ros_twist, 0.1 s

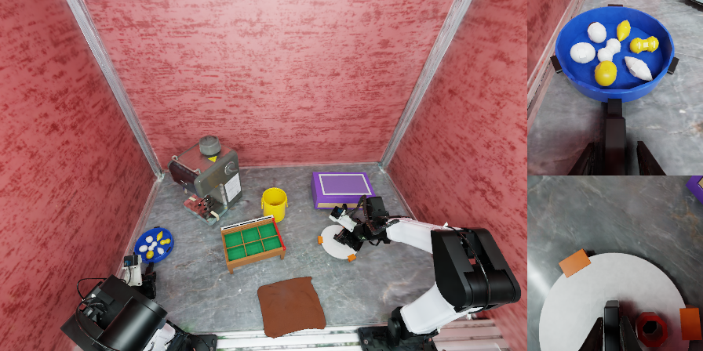R 316 -229 35, 33 40 -85, 78 -63 1, 12. L 209 459 21, 78 9 -62, 12 -99 2, 34. Camera -99 62 803, 70 -1 -71, -4 -100 -2

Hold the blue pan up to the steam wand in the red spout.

right_twist: {linear: {x: 0.000, y: 0.000, z: 0.000}, angular: {x: 0.00, y: 0.00, z: 0.00}}
right_gripper: {position: 0.000}
left_twist: {linear: {x: 0.000, y: 0.000, z: 0.000}, angular: {x: 0.00, y: 0.00, z: 0.00}}
left_gripper: {position: 0.034}
